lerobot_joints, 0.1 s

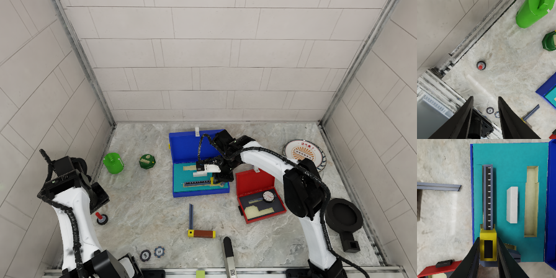R joints 37 127 105 -54 -19 -55, 355 28 73, -2 39 -92, 100 8 1, 26. L joints 35 67 62 -69 -1 -12, 194 435 176, 22 17 -96, 71 -71 3, 41. Camera -122 66 886, 65 -1 -76, -1 -100 1
{"right_j1.pos": 36.8, "right_j2.pos": 126.9, "right_j3.pos": 105.0, "right_j4.pos": -54.4, "right_j5.pos": -19.0, "right_j6.pos": -55.3, "right_grip.pos": 29, "left_j1.pos": 34.6, "left_j2.pos": 66.8, "left_j3.pos": 61.9, "left_j4.pos": -68.7, "left_j5.pos": -1.4, "left_j6.pos": -12.1, "left_grip.pos": 46}

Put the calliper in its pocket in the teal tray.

{"right_j1.pos": 36.8, "right_j2.pos": 126.8, "right_j3.pos": 105.0, "right_j4.pos": -54.3, "right_j5.pos": -20.8, "right_j6.pos": -55.0, "right_grip.pos": 21, "left_j1.pos": 34.6, "left_j2.pos": 66.8, "left_j3.pos": 61.9, "left_j4.pos": -68.7, "left_j5.pos": -1.4, "left_j6.pos": -12.1, "left_grip.pos": 47}
